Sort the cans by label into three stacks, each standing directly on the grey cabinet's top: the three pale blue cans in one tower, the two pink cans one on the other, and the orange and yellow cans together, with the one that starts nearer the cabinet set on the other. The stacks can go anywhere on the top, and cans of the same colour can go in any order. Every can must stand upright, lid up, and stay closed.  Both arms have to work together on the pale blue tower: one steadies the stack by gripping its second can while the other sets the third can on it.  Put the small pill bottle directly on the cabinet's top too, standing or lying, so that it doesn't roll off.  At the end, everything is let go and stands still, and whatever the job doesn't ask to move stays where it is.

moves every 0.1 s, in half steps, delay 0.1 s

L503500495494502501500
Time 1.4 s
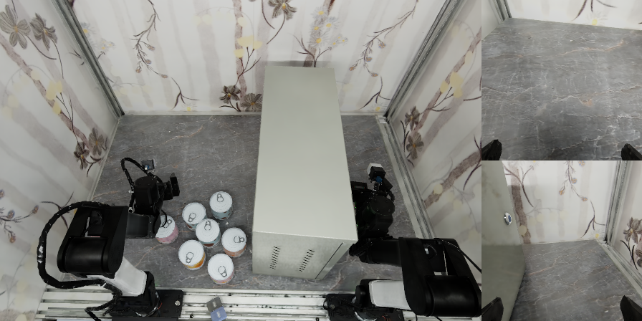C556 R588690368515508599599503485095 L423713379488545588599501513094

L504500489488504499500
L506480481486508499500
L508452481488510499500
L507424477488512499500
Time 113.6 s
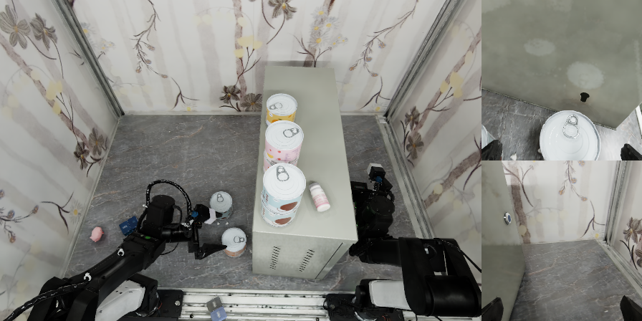C556 R588690368515508599599503485095 L481705325592536514515498401093

L495526485503514488500
L499508485502512490500
L501500486500510492500
L503492484500510492500
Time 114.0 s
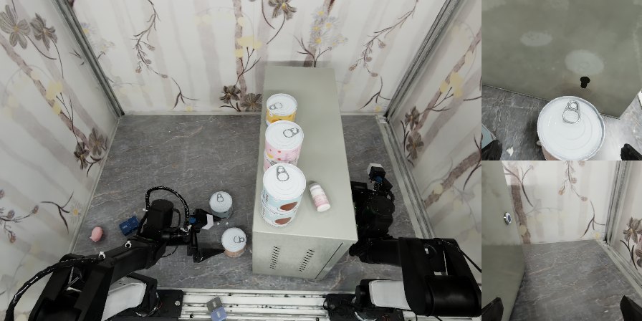C556 R588690368515508599599503485095 L480709325593534513513500401093

L503494484497510493500
L501496484495510493500
L501496484495510493500
L501498486493508494500
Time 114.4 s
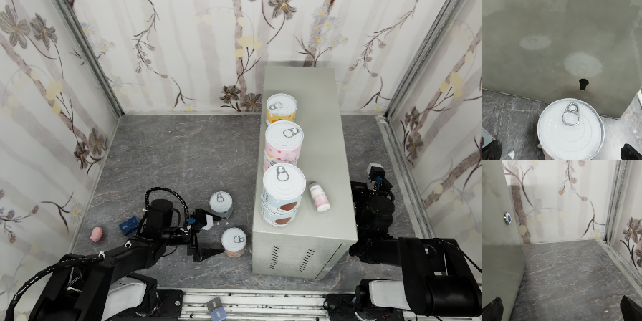C556 R588690368515508599599503485095 L480708324594533512512502401093

L503500488495506497500
L502500492
L501502496
hold
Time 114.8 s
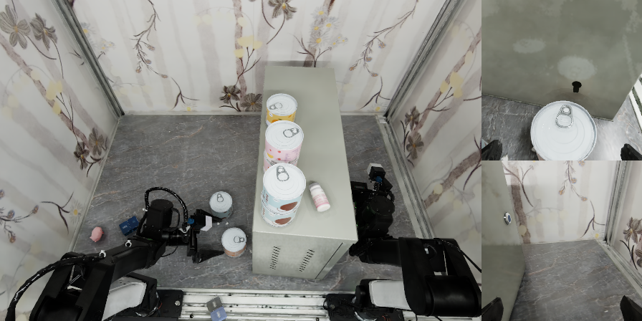C556 R588690368515508599599503485095 L481707323595531508509500400093

hold
hold
hold
L499506504502498500500
L500512508504496499500
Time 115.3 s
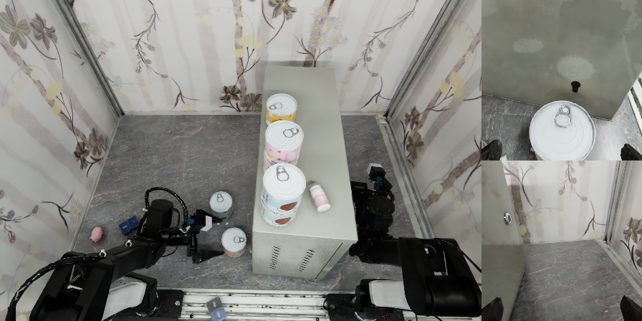C556 R588690368515508599599503485095 L481708323595531508509499400093

L502522509506496499500
L506526511508496500500
L509524516511496498500
L510522521513494499500
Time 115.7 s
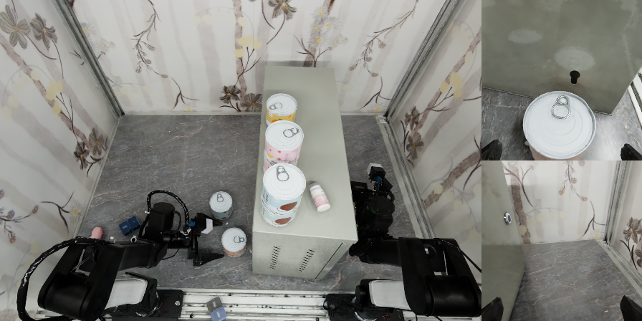C556 R588690368515508599599503485095 L481713322595531507509497400093

L515518517513494499500
L517514518513494499500
L518510520513494499500
L518508522513492499500
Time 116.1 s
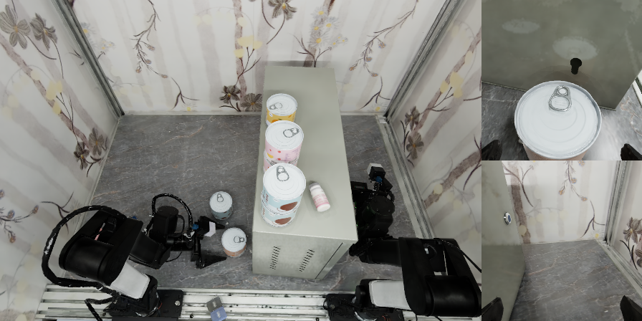C556 R588690368515508599599503485095 L482718322595531506508496400093

L516504520511492498500
L516504520511492498500
L516500520511492498500
L516500520509492498500
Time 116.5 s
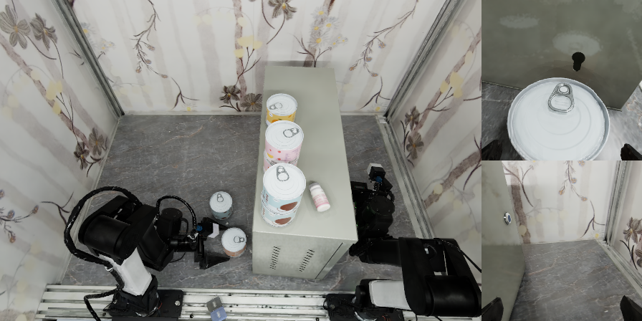C556 R588690368515508599599503485095 L484721322595531506508496400093

L518498520508492500500
L518500520508492500500
L518498520508492500500
L518500522506492499500
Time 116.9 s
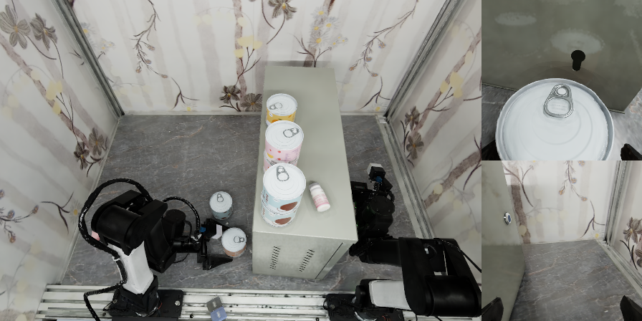C556 R588690368515508599599503485095 L486723321595532506508497400093

L519496525509492498500
L521496525509492498500
L522496523509492498500
L524496523507492497500
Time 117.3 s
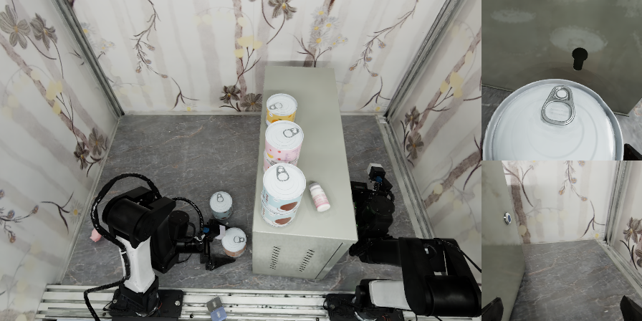C556 R588690368515508599599503485095 L489724322595532506508496400093

L524496520507494497500
L523498515506494499500
L517494516506494499500
L510494519506494499500
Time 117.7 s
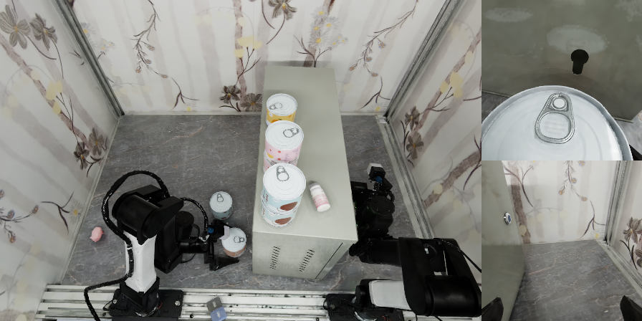C556 R588690368515508599599503485095 L492725321595532505506496400093

L508492520507492497500
L506494520506492499500
L504494517504492499500
L504494517504494499500
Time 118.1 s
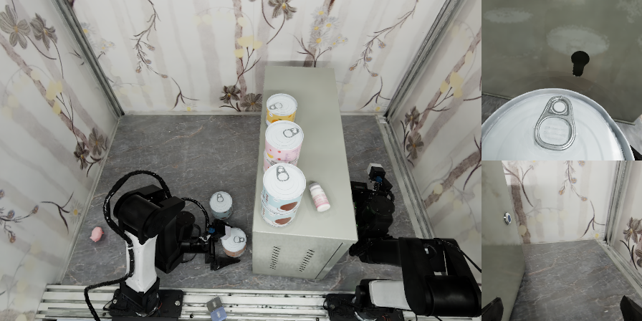C556 R588690368515508599599503485095 L492725322595532506507497400093

L505492513505494497500
L506494510504496499500
L503496505
hold
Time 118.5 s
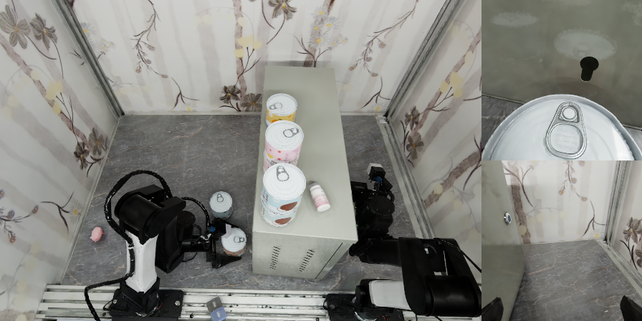C556 R588690368515508599599503485095 L493725324594532509509499400093

hold
hold
hold
L500498500500500498465
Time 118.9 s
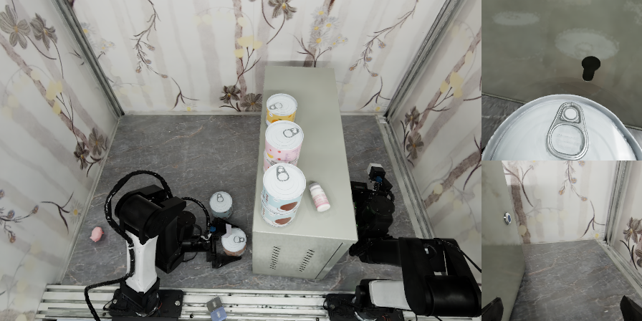C556 R588690368515508599599503485095 L493725324594532509510499400093

L500498500500500498465
L500498500500500498482
L500498500502502498485
L500498500502502498485
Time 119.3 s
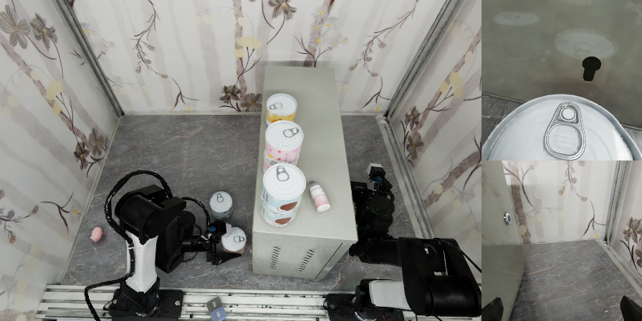C556 R588690368515508599599503485095 L493725324594532509510499401075

L500498500502502498485
L498496498496500501490
L497496495491500504490
L495480497491498504490
L494464501489496506490
L492442510491492504490
L488436518489488506490
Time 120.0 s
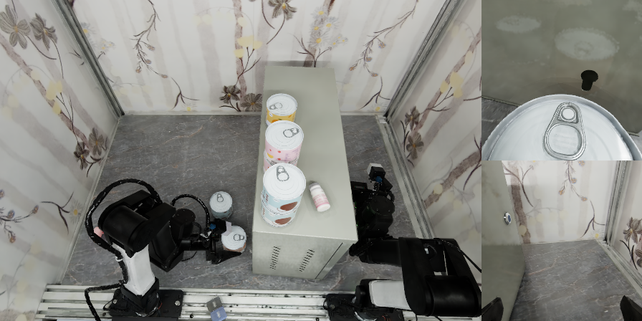C556 R588690368515508599599503485095 L493720324594532509511498401075

L487428534486484507490
L488422547486482507490
L495402560486484507490
L499388563487488505490
